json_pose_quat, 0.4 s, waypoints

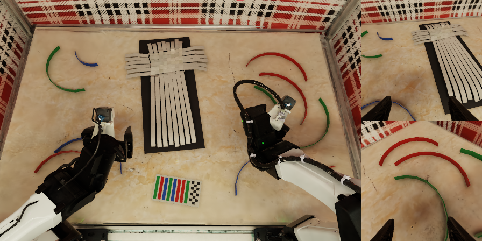R 347 -265 87, 73 -38 -56, -55 -82 -16, 71. L 278 179 161, 85 -7 -52, -10 -99 -3, 73. Camera -2 8 859, 40 -1 -92, -1 -100 1
{"right": {"position": [0.347, -0.265, 0.087], "rotation": [0.065, 0.833, -0.295, 0.463], "gripper": 0.071}, "left": {"position": [0.278, 0.179, 0.161], "rotation": [0.011, 0.870, -0.053, 0.489], "gripper": 0.073}}

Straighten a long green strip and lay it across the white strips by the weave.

{"right": {"position": [0.324, -0.265, 0.077], "rotation": [0.116, 0.816, -0.413, 0.387], "gripper": 0.052}, "left": {"position": [0.240, 0.130, 0.161], "rotation": [0.028, 0.916, -0.107, 0.386], "gripper": 0.055}}
